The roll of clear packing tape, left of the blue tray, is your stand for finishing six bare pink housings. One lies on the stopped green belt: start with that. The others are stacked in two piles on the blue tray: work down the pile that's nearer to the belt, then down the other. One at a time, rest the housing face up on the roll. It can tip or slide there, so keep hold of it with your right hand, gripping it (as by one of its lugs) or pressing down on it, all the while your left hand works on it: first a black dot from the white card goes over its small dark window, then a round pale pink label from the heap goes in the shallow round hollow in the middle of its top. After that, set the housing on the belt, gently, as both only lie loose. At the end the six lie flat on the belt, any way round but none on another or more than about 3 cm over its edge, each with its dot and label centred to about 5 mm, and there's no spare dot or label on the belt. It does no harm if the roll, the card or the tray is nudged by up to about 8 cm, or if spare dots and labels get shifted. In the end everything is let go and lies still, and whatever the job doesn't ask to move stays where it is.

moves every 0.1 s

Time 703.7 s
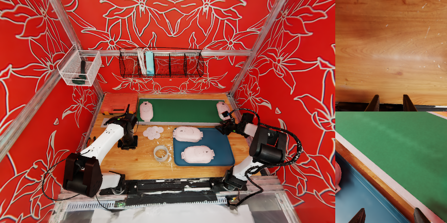C551 R592694380445560558574504567058 L451689333499600498600501507031

R489492494504482500500 L484504552508505501500
R488493493503482501500 L484504552508505501500
R488493492503482501500 L483505551508505501500
R486493491503481501500 L482505551508504501500
R485493491503481501500 L482505550508504501500
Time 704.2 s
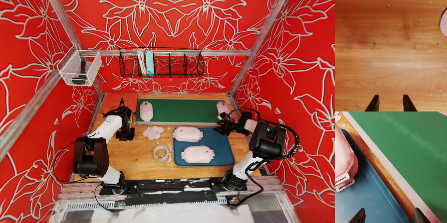C551 R587694377433559545557502582058 L444693349500600502600500506031

R483494491503480501500 L482505551508504501500
R483494490502481502500 L482506551508504501500
R483494489502481502500 L482506551507504501500
R484493488501481502500 L482506551507503501500
R484493488501481502500 L482506551507503501500
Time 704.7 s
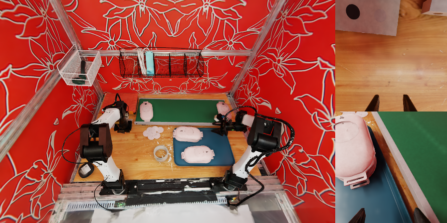C551 R581695374424558528535500594058 L437697365499600507600500505031

R484493488501482502500 L482506549507503501500
R484494486500482502500 L481507549507503501500
R484494486500482502500 L481507548506503501500
R486493487499483502500 L483507546506503501500
R490493489499487502500 L488504535505503501500
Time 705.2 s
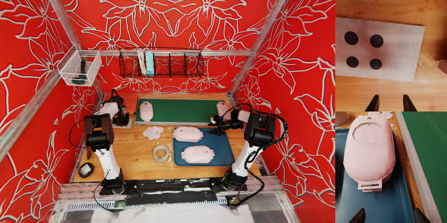C551 R575695371418557511512498599058 L429701381498599512600501504031

R492493489498489502500 L491504530505502500500
R494494489498491501500 L492503527504502500500
R494494491497491501500 L492504528504502500500
R495495491497492500500 L493504525503502500500
R497495492497494500500 L495503521503502500500
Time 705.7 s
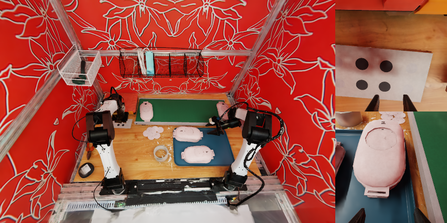C551 R572695370416555502500496600058 L426703389498599514600502504031

R499496492497495499500 L496502519503502500500
R500496493496496499500 L496502517503501500500
R500496494496496499500 L496502517
R500497493496496499500 L496503517
R500497493496496499500 L496503516
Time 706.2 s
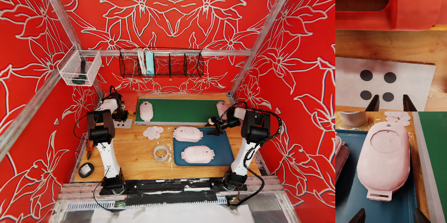C551 R571695369416554498495495600058 L424704392497599516600502504031

R501497493496497498500 L497502513
R502496494496498498500 L499502510
R502496495496499498500 L500501508
R503496495496499498500 L500501508
R503496495496499498500 L500501508
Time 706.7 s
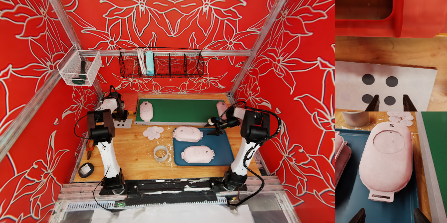C551 R570694368416555496493496600058 L424704394497599516600502504031

R503496496496500499500 L500501508
R502497496497500499500 L500502505
R501498497 L500501503
R501499499 L500501502
hold
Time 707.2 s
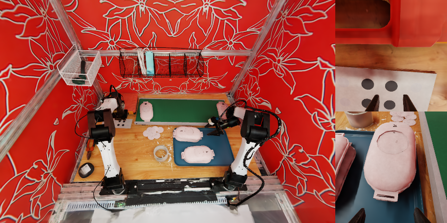C551 R571694367417555494492499600058 L424704395498599517600502503031

hold
R501499502
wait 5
R496505498500503504500 L500504500
R492510496500506507500 L501508500
R489514493500508509500 L501510499
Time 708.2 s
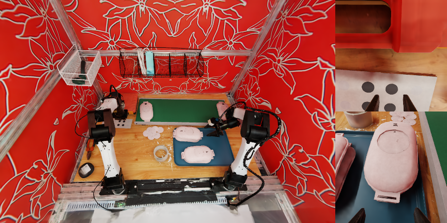C551 R569696365416554494494501600058 L423705396498598518600502503031

R488513495501509510500 L501511498
R490508501503508509500 L501511496
R491504504505508508500 L502512494
R494500505505506507500 L502511492
R493499504504504505500 L502512492
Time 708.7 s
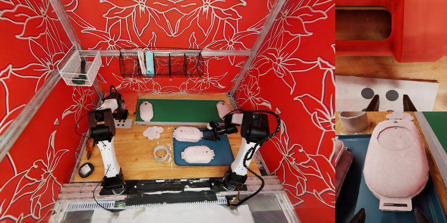C551 R567701363412547500501502600058 L423706397498598519600502503031

R492498505504503505500 L502512492
R492499503503503504500 L502512492
R492500501503502504500 L502513492
R491500501503502503500 L502513492
R491498501503501503500 L502512493
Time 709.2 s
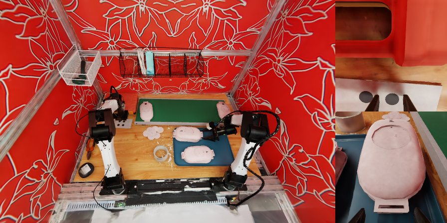C551 R566703364411546503504501600058 L423708397498598519600502503031

R492497501502501503500 L502510492
R494495502503501503500 L502509492
R495495501503500503500 L502508492
R495495500502500503500 L502507492
R495495500502500503500 L502507492
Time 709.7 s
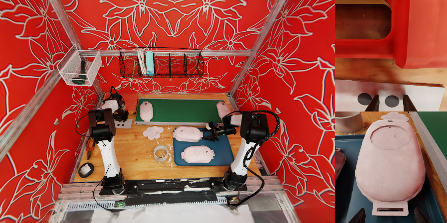C551 R565703365411545504505501600058 L423709397498598519600502503031

R496495500502500502500 L502506493
R497496500 L501503496
R499498500501500501466 L501503496499500499481
R499500500500500500466 L501503496499500499481
R500501499500500500482 L501503496498500500490
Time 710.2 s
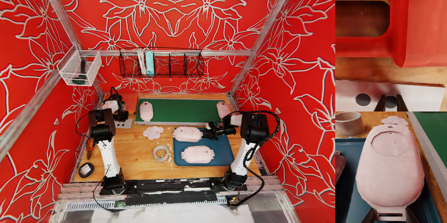C551 R564701365410544505505499600037 L424710396498598519600501503016

R500501499499500500489 L501503495
R500501499500500500488 L500503495
R500501499500500500488 L500503495
L501503495498500500506
L501503495
L500503495
L500503496
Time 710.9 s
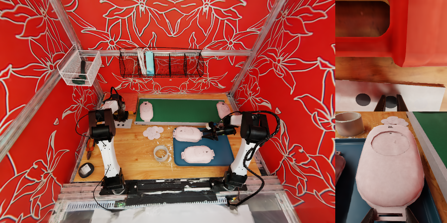C551 R564701365410543505505499600037 L424710396498598519600502503016

L500503496
L500503496
L501503496
L501503496
L500503496
L500503496
L501503496
L500503496
L500503496
R499486500499500501490 L500496496
R499472500499500502490 L501489496
R497458499500500503490 L500484497
R495448501501501505490 L500480497
R494448501501502505490 L500477499
R487453496499505506490 L499472504
